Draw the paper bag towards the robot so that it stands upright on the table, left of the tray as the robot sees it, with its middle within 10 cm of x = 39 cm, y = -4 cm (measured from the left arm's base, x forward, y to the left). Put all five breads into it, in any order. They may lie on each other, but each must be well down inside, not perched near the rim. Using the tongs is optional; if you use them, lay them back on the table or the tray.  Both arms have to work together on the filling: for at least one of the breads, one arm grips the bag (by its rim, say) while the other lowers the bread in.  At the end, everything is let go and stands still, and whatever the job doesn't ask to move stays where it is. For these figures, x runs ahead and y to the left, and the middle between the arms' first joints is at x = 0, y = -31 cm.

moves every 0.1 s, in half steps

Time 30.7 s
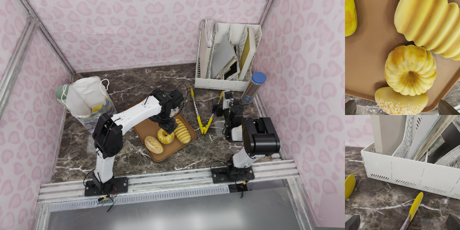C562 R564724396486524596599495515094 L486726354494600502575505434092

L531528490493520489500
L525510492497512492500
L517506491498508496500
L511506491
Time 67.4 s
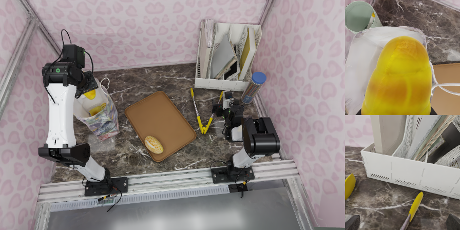C562 R564724396486524596599495515094 L407668375476588542588502547052

L489634519458498477490
L492656522452502474490
L497658512458504475490
L498652500466504477490
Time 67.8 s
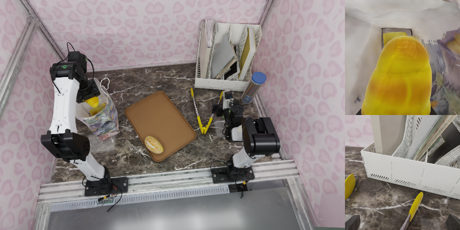C562 R564724396486524596599495515094 L404689375485597519588504548052

L491642489471502486490
L485632489475500492490
L467620490479498511490
L453616489478496524490
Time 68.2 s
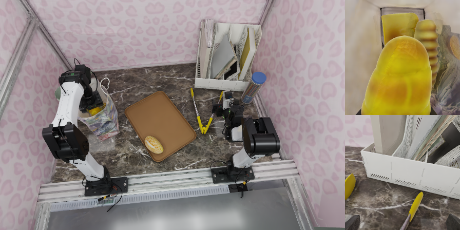C562 R564724396486524596599495515094 L401708371486599506588509547052

L454612493484498527490
L462608499488498523490
L474598504493498514490
L483590507495498508490
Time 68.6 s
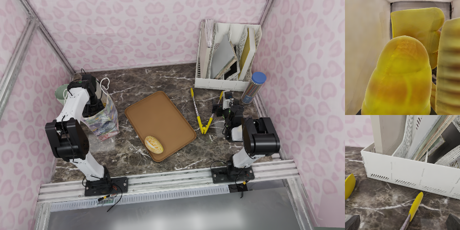C562 R564724396486524596599495515094 L397722370477597501586520547052

L490572505496498506490
L492558501
L492542499496500504490
L494534496494500502490
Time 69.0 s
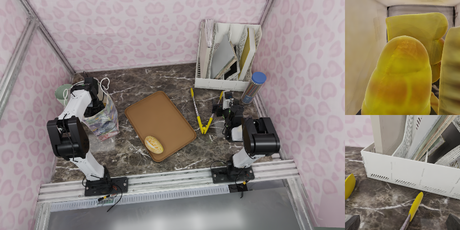C562 R564724396486524596599495515094 L397727371476597503586520548052

L495532492492500501521
L497530488490498501521
L497530486490498501515
L497530484488500501500
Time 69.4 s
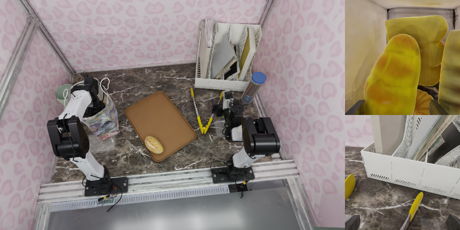C562 R564724396486524596599495515094 L396728372475597503585520548072

L499526486490500499500
L499518490492500499500
L499512490494500500500
L499508490
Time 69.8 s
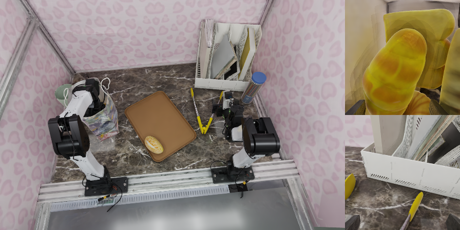C562 R564724396486524596599495515094 L396730371475597501585522547072

L501504492
L501502492
L501502492
L500502494
L500502494
L500502494
L500500494
L500500494
L500502494
L500500494
L500500494
L500500494
L500500494
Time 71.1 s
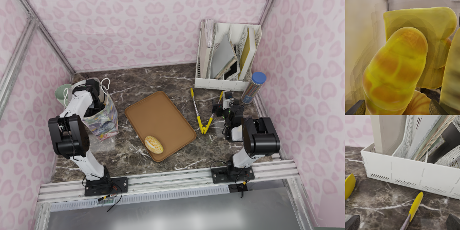C562 R564724396486524596599495515094 L396730371475597500585522547072

hold
hold
hold
L500498506
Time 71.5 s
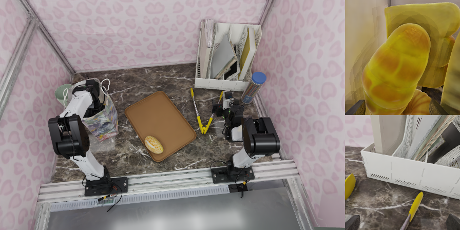C562 R564724396486524596599495515094 L396731369475597498585523547072

L500498506
L500498506
L502488504
L502476504
L506444498
L510414497504500498500
L532384506515506485500
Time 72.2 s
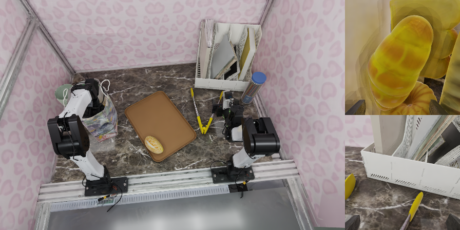C562 R564724396486524596599495515094 L396726367476597494586524546072

L551368516526510472500
L563356521532512468487
L567350523532512470487
L559350522533510482487
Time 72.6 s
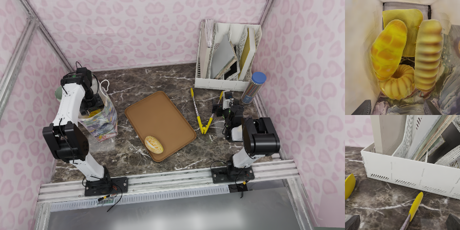C562 R564724396486524596599495515094 L402707370487599505589509545058

L553352518533508492493
L545350511538506503500
L536344507545502509500
L552350498552500504500
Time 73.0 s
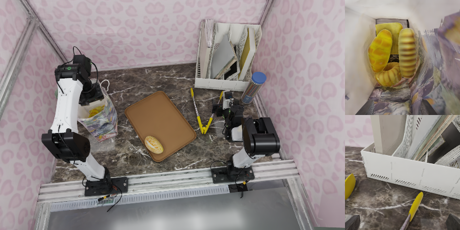C562 R564724396486524596599495515094 L409688373487597520591504541053

L575352491554498496500
L610390476547494487500
L635426466537490483500
L642478454523482482500
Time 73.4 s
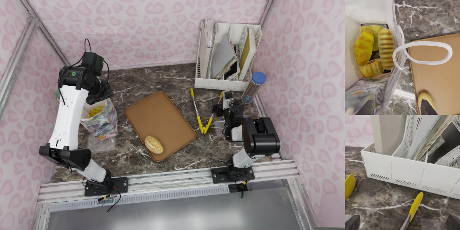C562 R564724396486524596599495515094 L427675367491593535593495537053

L638512452511472485500
L624540453503464488513
L617552456501460490513
L609570460497456492520
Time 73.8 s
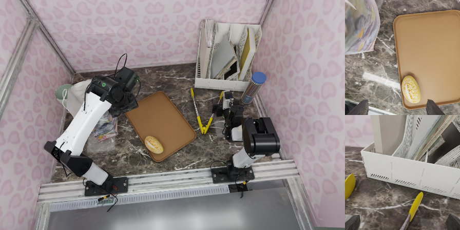C562 R564724396486524596599495515094 L449684356489595528590497544068

L607584462493456491513
L603596463489456491518
L603602465487456487512
L599610465481456485510
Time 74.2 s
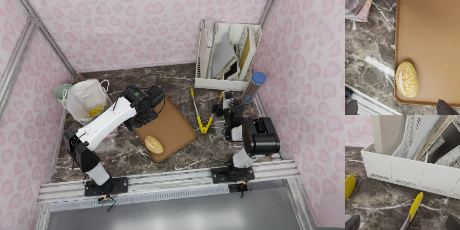C562 R564724396486524596599495515094 L462702348481597513581508558090

L599620463477458480500
L587618466476462478500
L578612470476466478500
L565580483482474477500
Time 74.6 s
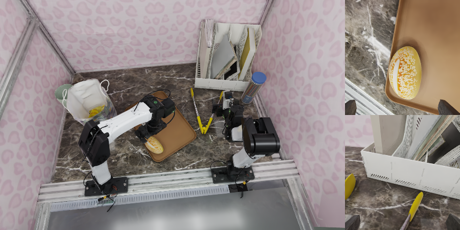C562 R564724396486524596599495515094 L470723341480598494571518568092

L557554492488480477500
L544524497495486480500
L536506503501492482500
L530500502503494486500
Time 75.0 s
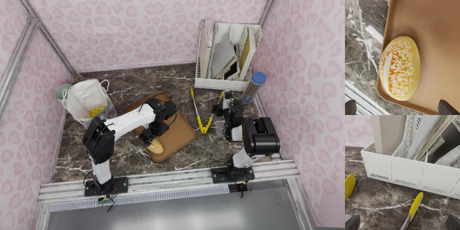C562 R564724396486524596599495515094 L473728340486598488568518571092

L524498504503496488500
L522496504503496490500
L520496501503496490500
L518496501503496492500
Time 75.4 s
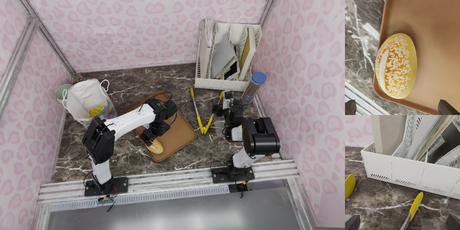C562 R564724396486524596599495515094 L475728340488599488567517572092

L512496503502498494500
L508494503
L504494502
L502494502
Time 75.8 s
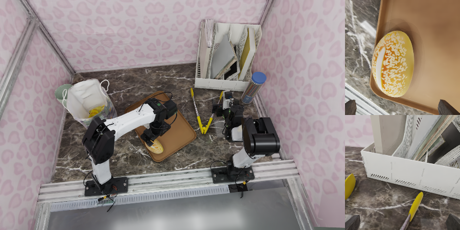C562 R564724396486524596599495515094 L476728340490599489567515573092

L502494502
L502494502
L502494502
L502494502
L502494502
L502494502
L500496500
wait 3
L492510497500502500491
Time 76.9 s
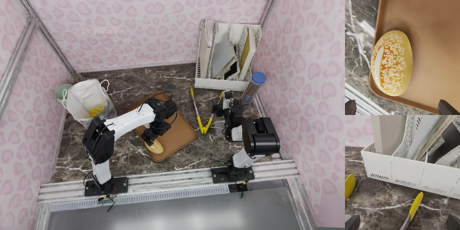C562 R564724396486524596599495515094 L476728341490599489567514573090

L486522497500506500491
L482550495500506500494
L480574495
L486580497
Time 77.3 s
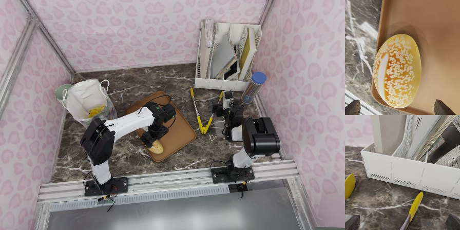C562 R564724396486524596599495515094 L473734338489599488568516571083

L494576502
L500560506
L502550506
L500536506
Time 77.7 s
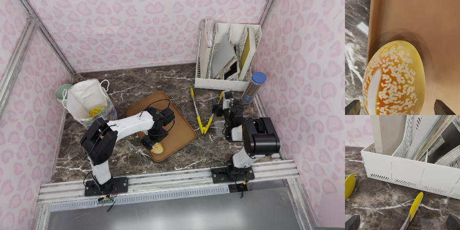C562 R564724396486524596599495515094 L474740338492599490569513571083

L496530504
L492528499498500504493
L490528497496500506493
L488528495496500506492
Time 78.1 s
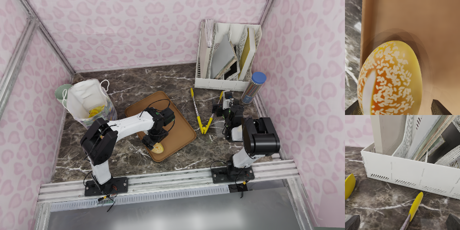C562 R564724396486524596599495515094 L474741339493599491569511571075

L488526497496500506500
L490524497496500506468
L494516500498500504471
L496506502500500502484
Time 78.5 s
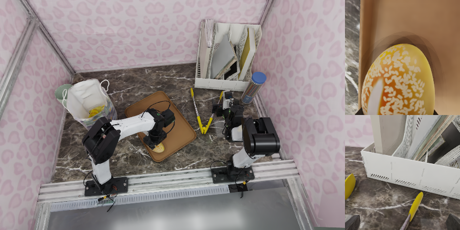C562 R564724396486524596599495515094 L474744338491599490569514571053

L496504502500500502490
R490486493498494502500 L496490502500500502490
R481472489496486506500 L496476502500500502490
R446438476491468511500 L496440502
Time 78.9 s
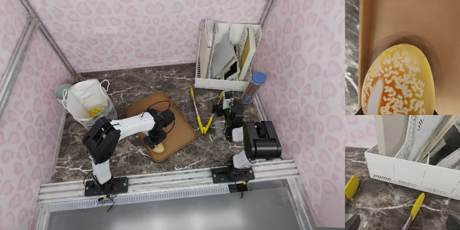C562 R562720395483524596598496518094 L473743338491599489569514571053

R416416468485452517500 L496404504
R380420469479444518494 L483366513510506505490
R354444469468440520494 L467340516520510505490
R334482470459438519491 L438326522529518508490
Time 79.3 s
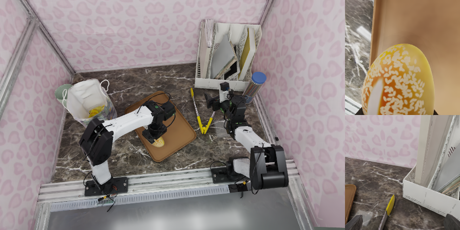C562 R545701393457520588590502544087 L474728342491599496571510569053

R335494474457442517494 L420320528535522511490
R341482478463446517491 L405328535537528513490
R341470482467450518494 L399334541537530513490
R343462484471450518491 L393342542537532513490
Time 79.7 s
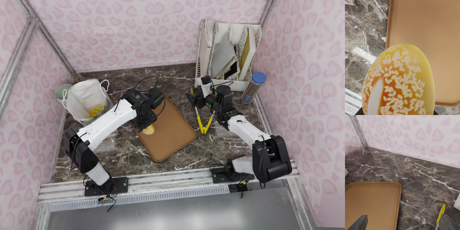C562 R518696391432528568573517566077 L463703350490598515578498562053

R343454484475450518494 L390344544539534513490
R343452484475448518492 L386350546539536513490
R343450482475448518494 L384356548537536513490
R341448480477446518491 L378366549535534513490
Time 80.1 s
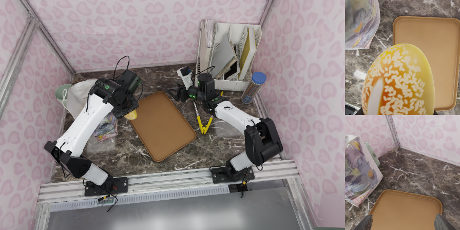C562 R493688391415526545551529581066 L445683360490594534585491552053

R343448478477446518494 L374376549531532514490
R343448478477446518492 L368394548527528518490
R343448476475446516494 L368408547521526520490
R343448475475446516491 L379438539511520521490
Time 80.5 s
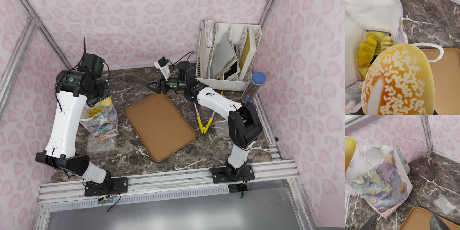C562 R466678391404519519525540588056 L421668368483588544588493547053

R346448473475446514494 L393462538503514520490
R360456474477450512493 L428484529499512516490
R376464475477454508500 L454488521501510512490
R412482475480464505500 L483482511506510506490
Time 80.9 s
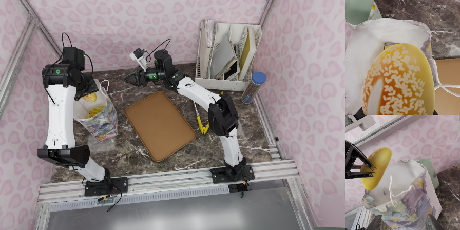C562 R443669390401510495500546589049 L407669372476589540589503545053

R439494480480472501500 L498474506510508503490
R469508482482482497500 L502472506512506501490
R485510487486490495500 L504472506512504499490
R493514489490494495500 L504472506512504499490
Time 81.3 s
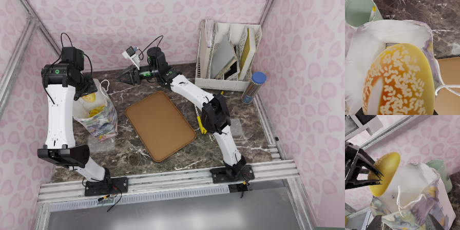C562 R438668389401509487493550586049 L406669372476588540590505543053

R493512489492494495500 L504472506512502499490
R493510491494494496500 L504478504510502499490
R493510491494494496500 L504486504508500499490
R494510494496496498500 L504490502506500498490
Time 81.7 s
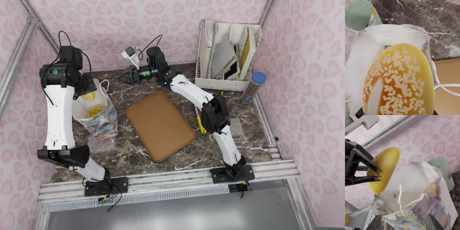C562 R438668388402510485492551585049 L407667373477587543591504542053

R494512496 L502492502
R496510498 L502492502
R498508500 L502492500
R500506502 L500494498
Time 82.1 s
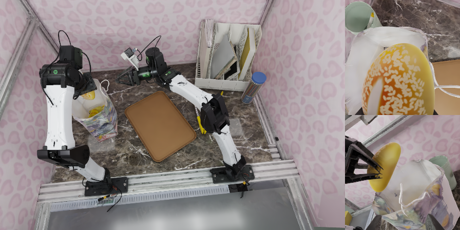C562 R437669387402510484492552585049 L407666373477587544591503542053

L500494496
L500496498
L500500498
hold
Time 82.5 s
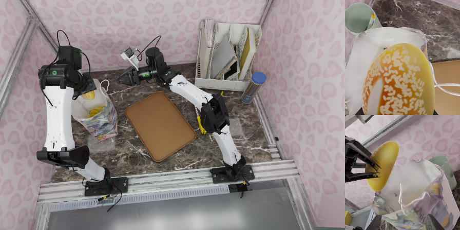C562 R437669387402510484492553585049 L407665373477586545591502542053

hold
R488500495
R473498490
R451498484
R433494483
R433492487
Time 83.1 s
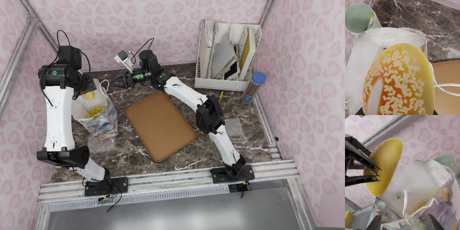C562 R429670384402510481489553584049 L407665373477586545591502542053

R440492496500506500500
R462494505500508498500
R477496510500510498500
R489496511498508498494
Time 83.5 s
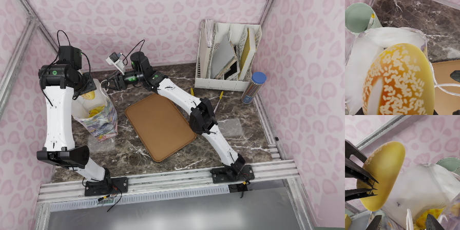C562 R422671383402510482490553584047 L407665373477586545591502542053

R495492510500508500494
R495490508502506500488
R498490506502506500490
R496490504502504502488
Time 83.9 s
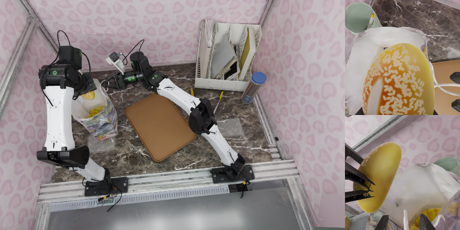C562 R422671383402511483491554584033 L407666373477586545591502542053

R496490502502504502489
R496490504502504502488
R496490502502504502488
R496490502502502502488
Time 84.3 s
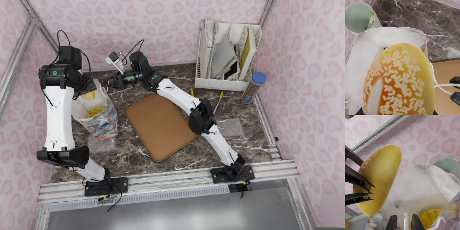C562 R421670383402511484492553584015 L407666373477586545591502542053

R498494502502502500490
R498494502502500500493
R500500500500500500495
R500500498500498500495
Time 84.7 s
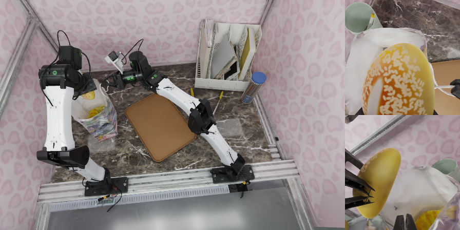C562 R421670384402511485493554584005 L407666373477586545591502542053

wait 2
R500500498504498500504
L500514502494502498490
L500530504488502495490
L495572510475502488490
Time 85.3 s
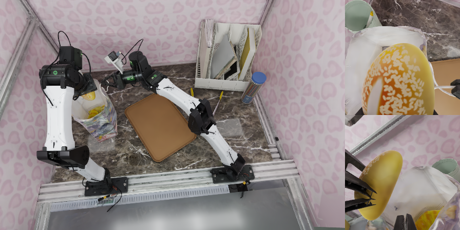C562 R421670384402511485493554584005 L407667373478588543591502542053

L491608517461502481490
L487642517453502479490
L489660515451504478490
R502502504 L492664499459506481490
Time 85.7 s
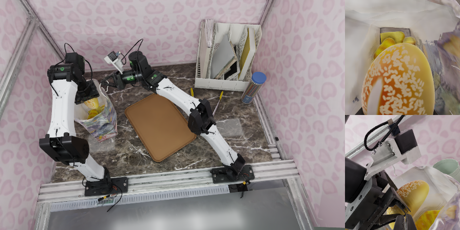C562 R421669383402511484492553584005 L404688373486597521590503544053

R502502504 L491652491471506484490
R502502504 L488632495483506489490
R500502504 L486610503495504492490
L487582511504504496490
